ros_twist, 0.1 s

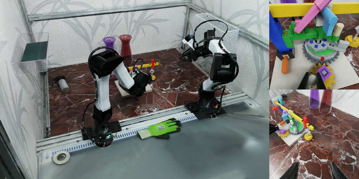R 235 -267 221, 64 58 -50, 67 -74 0, 52. L 247 37 72, 89 -19 -41, -20 -98 2, 13. Camera -805 397 861, 76 -26 -60, -32 -95 0

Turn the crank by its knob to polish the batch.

right_twist: {linear: {x: 0.000, y: 0.000, z: 0.000}, angular: {x: 0.00, y: 0.00, z: 0.00}}
right_gripper: {position: 0.052}
left_twist: {linear: {x: 0.042, y: 0.002, z: 0.000}, angular: {x: 0.02, y: 0.00, z: 0.03}}
left_gripper: {position: 0.008}
